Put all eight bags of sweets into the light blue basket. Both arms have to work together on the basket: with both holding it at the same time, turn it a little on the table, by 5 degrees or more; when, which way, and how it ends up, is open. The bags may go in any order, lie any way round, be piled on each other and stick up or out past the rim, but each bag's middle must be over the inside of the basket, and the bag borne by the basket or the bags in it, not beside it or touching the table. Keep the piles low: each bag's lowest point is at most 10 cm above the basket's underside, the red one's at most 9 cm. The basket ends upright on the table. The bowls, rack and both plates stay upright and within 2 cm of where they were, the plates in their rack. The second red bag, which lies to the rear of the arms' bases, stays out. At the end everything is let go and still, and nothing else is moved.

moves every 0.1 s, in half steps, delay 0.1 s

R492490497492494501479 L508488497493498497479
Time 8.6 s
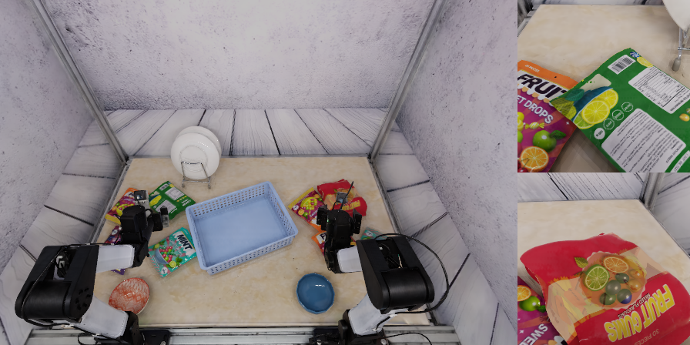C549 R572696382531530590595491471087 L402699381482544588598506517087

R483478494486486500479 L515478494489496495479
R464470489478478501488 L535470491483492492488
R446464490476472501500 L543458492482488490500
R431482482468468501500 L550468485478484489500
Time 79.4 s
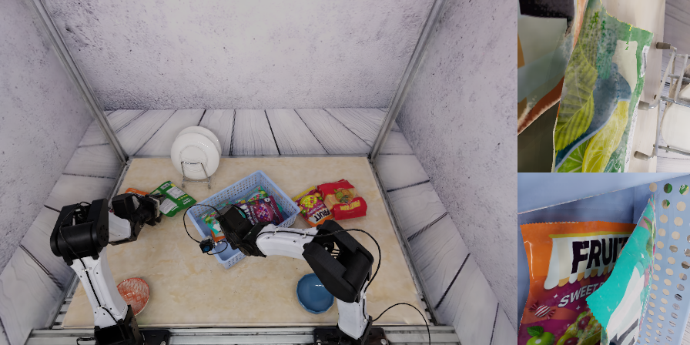C549 R470701367461569560464428559009 L403717403535543583516410540045

R505518489495498495493 L501518492492498499500
R505516489493498495493 L501518492492500499500
R505516489493498495493 L501518490492500499500
R505514491493498495493 L501518490492500499500
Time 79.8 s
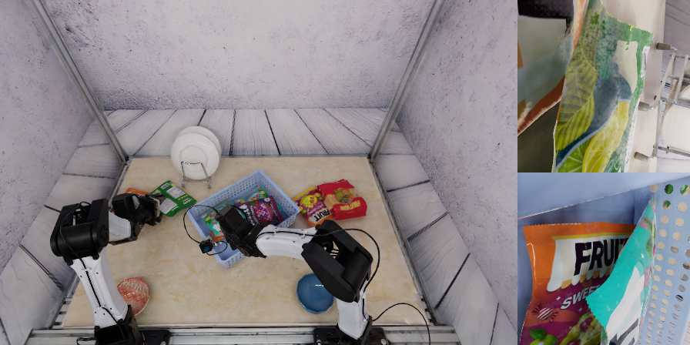C549 R470702367461569560464428559009 L403717403534544583516410540045

R505514491493498495493 L501518490494500499500
R505512491495498495493 L501518490494500499500
R505512491495498495493 L501518490494500499500
R505512491495498495493 L501518490494500499500
R505510491495498497493 L501518490494500499500
R505510493495498497493 L501518490494500499500
R503508493 L501518490494500499500
R503506495 L501518490494500499500
R503506495 L501518490494500499500
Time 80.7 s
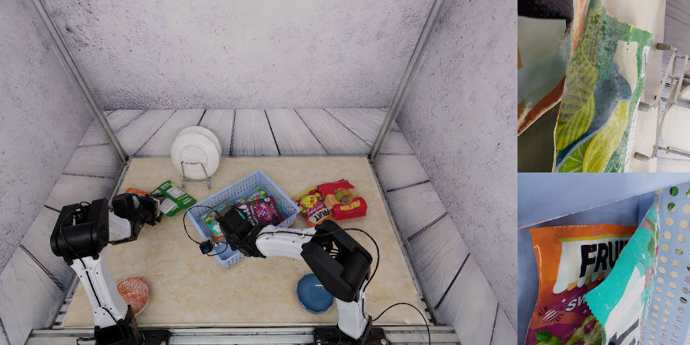C549 R470702366461570559463429560008 L403717403534544583516410540045

R504504497 L501518490494500499500
R502504498 L501518490494500499500
R502504498 L501518490494500499500
R502504498 L501518490494500499500
R502502498500500498539 L501518490494500499460
R502502500500500498539 L501518490494500499460
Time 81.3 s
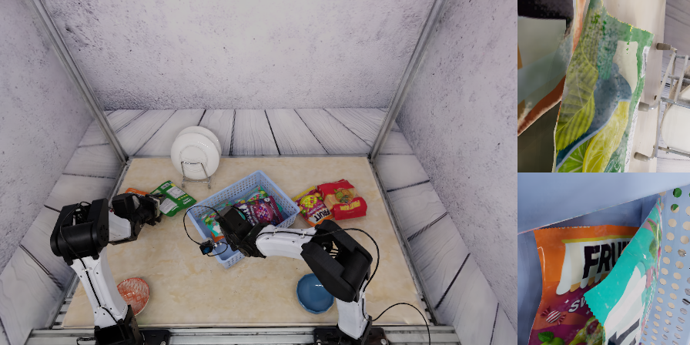C549 R471703365461572558462430561014 L403718403534545583516411542035

R501496506502502500527 L501504494498500500475
R493468523513506508500 L503508492496500499484
R492464525516506510500 L501508492496500499484
R492464525516506510500 L501508492496500499484
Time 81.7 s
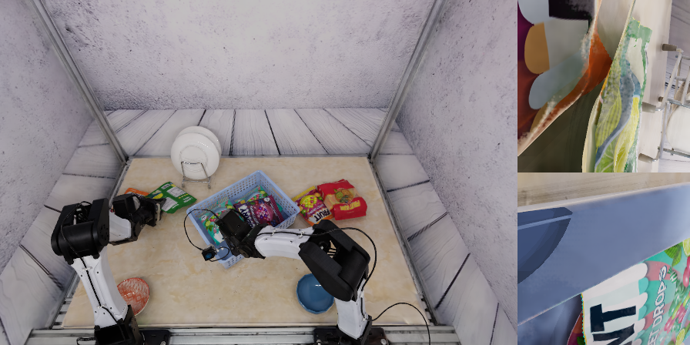C549 R472708362463577552457436564046 L403719403534544583516410541017

R492464525516506510500 L503508492
R492464525516506510500 L501508492
R492464525516506510500 L501508492
R501448518516506510500 L501508492
R508432511516506510500 L501508492
R528416510516506510500 L501508492
R544398512516506512500 L503508492
R556398524520506513500 L495488477
R556402540525508517500 L484468462
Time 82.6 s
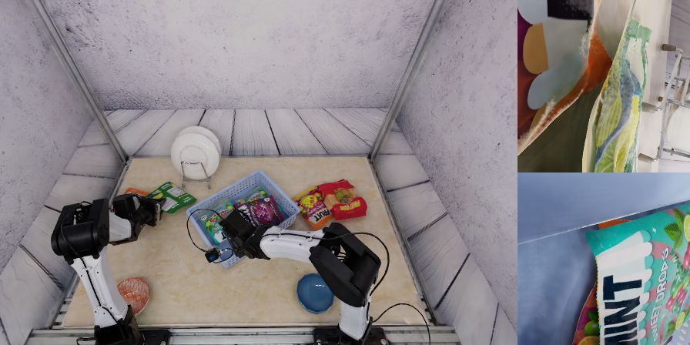C549 R478702359463578551457438565046 L403719403534544583516410541017

R555416549527508516500 L481442450
R547426548526506514500 L480418446
R535428546527504516500 L476402457
R529424548529504518500 L485384468510504501490
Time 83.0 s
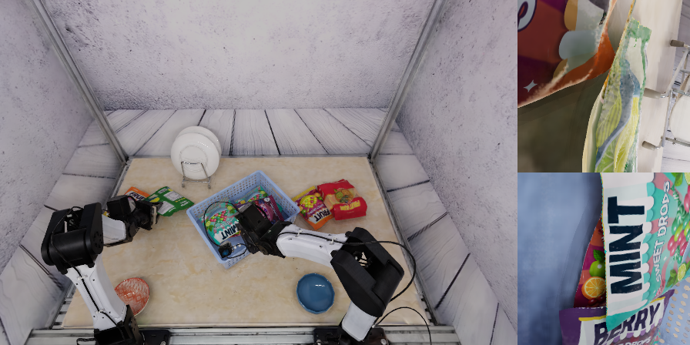C549 R487700361465578552458437566046 L401716395533551580514414549017

R529422548531504520500 L499366476516508502490
R531420550531504520500 L507354481521510503490
R533422550533504520500 L522352483523512503490
R535424549533506518500 L532354485525510503490
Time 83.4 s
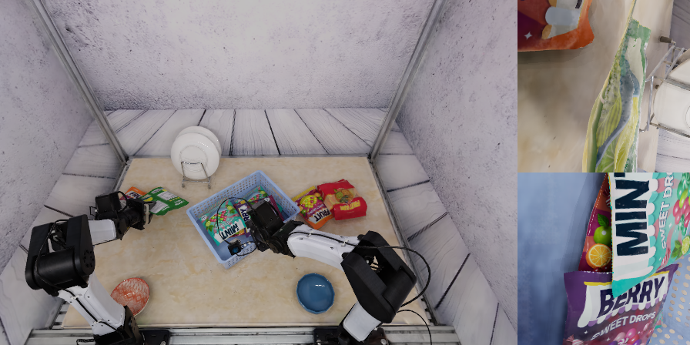C549 R495699363463576553460435565046 L400704389532555577513417554017

R533428550533504518500 L539358488525510503490
R539430549533504516500 L553362492525508503490
R545434548533506516500 L564366495525506503490
R540436543530506514500 L553380501525504503490
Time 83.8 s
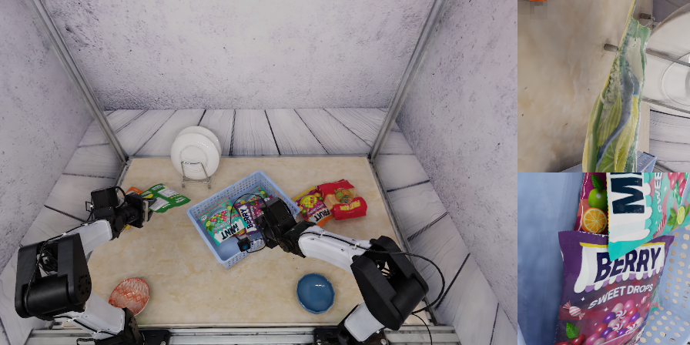C549 R501698366461573556463432563046 L406694385534555576514417554017

R546440542530506512500 L553386505527502502490
R557446542530504512500 L555390506527500502490
R569450543530506512500 L568388506529498502490
R574454540530506510500 L576386507531500502490
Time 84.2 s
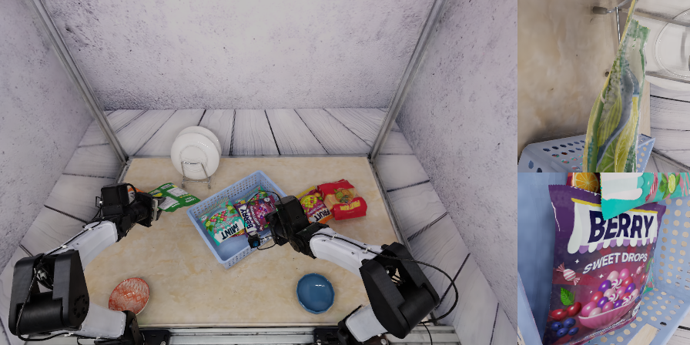C549 R510696369458568560468427561046 L418689382535557574517418555017

R572460534529506508500 L576390509530498500490
R572462534529504506500 L572398512530496498490
R566452537536502509500 L575404514530494498490
R563438546540502510500 L575402518532494495490
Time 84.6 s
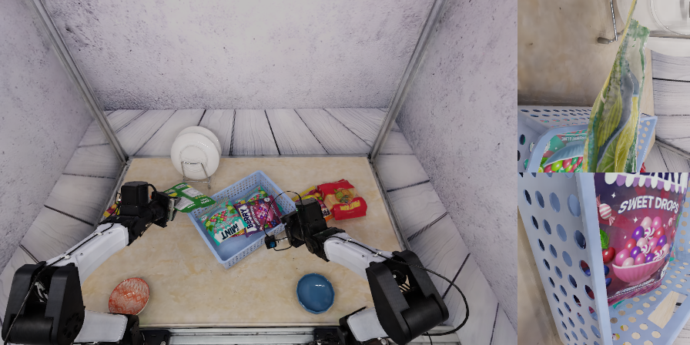C549 R523701369459569559470428563046 L433687379536559572521419555017

R561434544544502510500 L578400519533492493490
R561436544544502510500 L576398523535492491490
R563440542544500508500 L577400529535492491490
R565442541543500506500 L580400535537492489490
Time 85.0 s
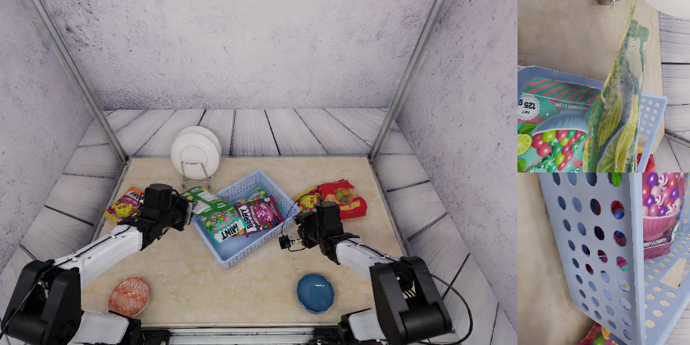C549 R533703370458565563475425561046 L447687376535561571524421556017

R564446539543500504500 L582408539535492487490
R566450535543500504500 L585412540534492485490
R565458531541500502500 L587412542534492483490
R567464529538500501500 L589410544536492481490
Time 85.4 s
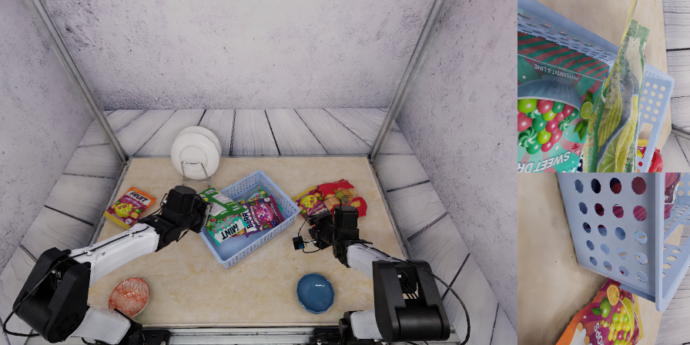C549 R543703370456560567479421557046 L458689376533562571527422556017

R564470527538500499500 L591412544535492479490
R564472525538500499500 L587414544535492479490
R546466526538498495500 L565410543535492477490
R538462527535498493500 L557408544533492477490
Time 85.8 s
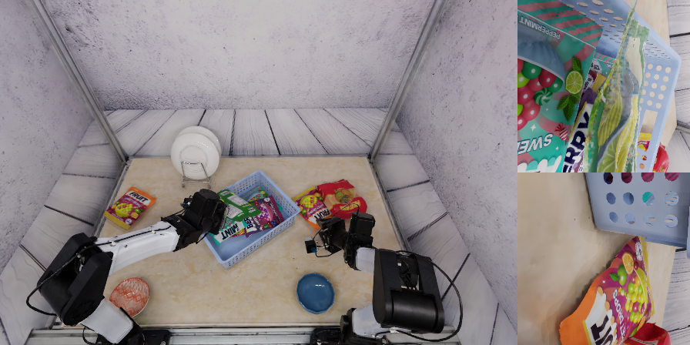C549 R552707369455556570484418555046 L471692376532562572529421554017

R534460527537500493500 L555408545533494475490
R538466525533502491500 L557410544533494475490
R538470523531504492500 L554412541531496475490
R532464526531502490500 L548414538529496476490
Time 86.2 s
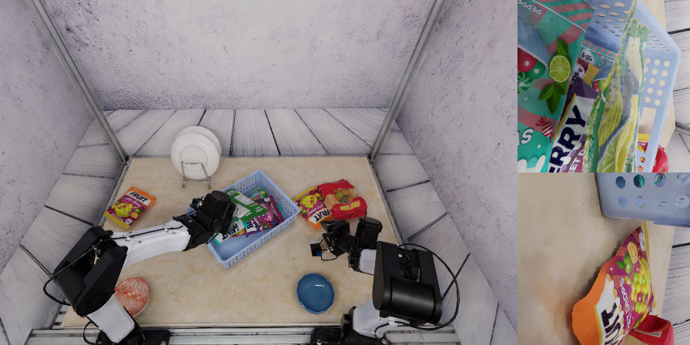C549 R556709368453552571485416551046 L478694378531560574529421553017

R528464526531502490500 L542410538529496476490
R526466527529504490500 L538410539529496474490
R526468525527504488500 L538412537529496476490
R526466525527504488500 L538412537529498476490
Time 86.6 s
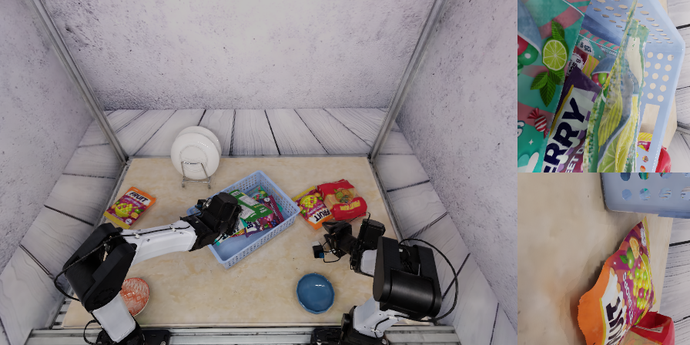C549 R557710368451550572485414549046 L480695378530560574529420553017

R528466526527506488500 L540414537529498476490
R526468525525506488500 L538410537529498474490
R524466525523506489500 L531408536529498474490
R524462527525506488500 L527404534527498474490
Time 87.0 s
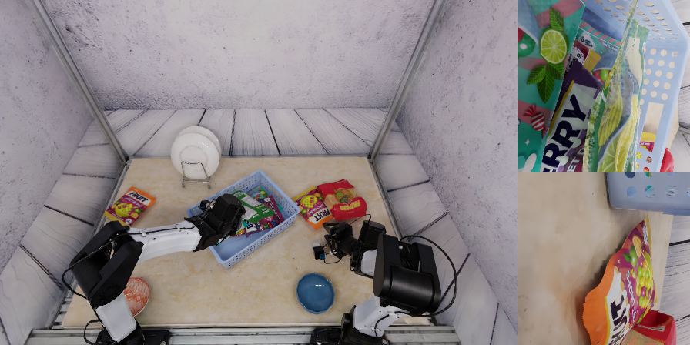C549 R557711368451549572485414549046 L482697379530560574529420553017

R524462527525506488500 L525402535527498474490
R524462527523506489500 L525404535527498476490
R524464525523506489500 L525404533527498476490
R520466523521504489500 L522412529525498478490
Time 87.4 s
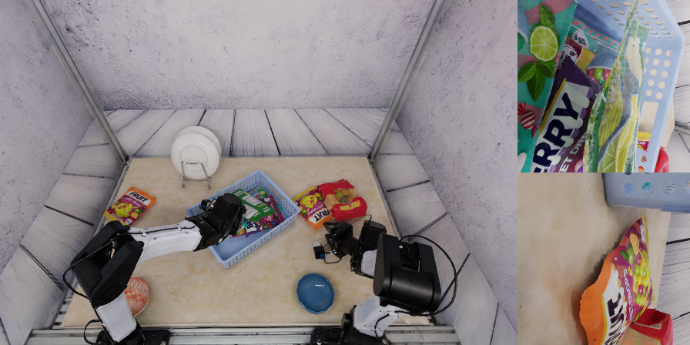C549 R558710369452548574485413546046 L484694380531557576527418551017

R517470520519504491500 L515426522521498481490
R512476516513504492500 L510444515516500486490
R510482511509504495500 L507458507512500488490
R505490507506502497500 L505468503509500493490
